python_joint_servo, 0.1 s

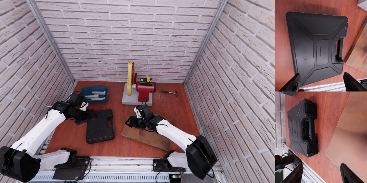R joints 38 72 43 -21 -24 42, 218 -51 127, 20 67 -71, 14 -74 -66, 62. L joints -12 67 58 -64 12 -29, 228 216 158, 23 -28 -93, 21 -92 33, 74. Camera -132 -80 887, 65 -1 -76, 2 -100 3
right.servo_j([0.661, 1.259, 0.752, -0.375, -0.414, 0.740])
right.gripper.move(0.062)
left.servo_j([-0.217, 1.166, 1.018, -1.115, 0.213, -0.512])
left.gripper.move(0.074)

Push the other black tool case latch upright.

right.servo_j([0.615, 1.249, 0.772, -0.417, -0.455, 0.685])
left.servo_j([-0.199, 1.175, 1.054, -1.127, 0.234, -0.492])
